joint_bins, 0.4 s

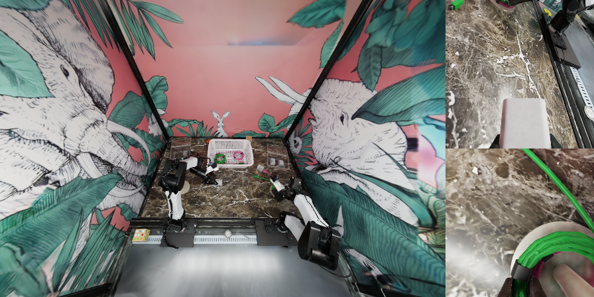R joints -18 55 20 -35 -19 -41, 195 -309 40, 41 20 -89, 43 -90 0, 14. L joints -11 113 66 -63 65 78, 246 94 99, -33 -86 -40, -85 9 51, 35. Camera -119 63 900, 63 -1 -77, 0 -100 2

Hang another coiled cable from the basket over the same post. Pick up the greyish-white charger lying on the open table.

127 126 129 126 127 128 69 128 128 128 128 128 128 49
